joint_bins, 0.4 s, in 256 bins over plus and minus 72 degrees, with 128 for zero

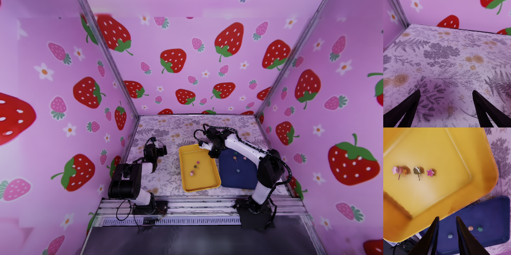R joints 37 103 85 -65 -3 -29, 286 -84 116, 7 11 -99, 90 -43 1, 31. L joints 0 89 24 34 -1 -4, 383 305 64, 86 1 -51, 5 -100 7, 93. Camera -105 60 889, 63 0 -78, -1 -100 0

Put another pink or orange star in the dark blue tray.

140 148 137 136 127 114 88 128 128 128 128 128 128 255
